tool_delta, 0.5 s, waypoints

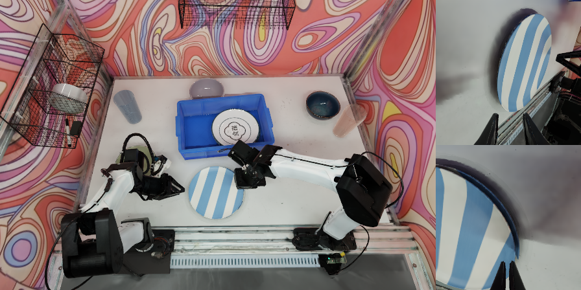R 80 848 297, -21 98 3, 97 21 10, 3. L -146 828 268, 73 68 5, 68 -73 6, 27. Camera 896, -1 88 48, 100 1 0

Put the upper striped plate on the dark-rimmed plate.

R493507513496497502499 L500500500500500500501
